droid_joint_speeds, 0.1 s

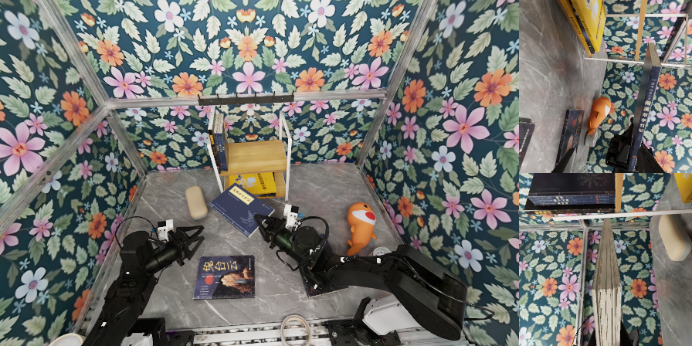R joints 47 81 26 58 2 90, 285 -7 221, 70 72 3, 2 2 -100, 8. L joints -2 42 20 4 44 -79, 256 180 197, 66 -71 -25, 20 -16 97, 46. Camera -99 0 821, 70 -3 -71, -6 -100 -2

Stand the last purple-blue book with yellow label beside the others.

[0.00, -0.01, -0.01, -0.01, -0.01, 0.00, 1.00, -0.39, 0.55, -0.21, 1.32, -0.42, -0.31, 0.41]
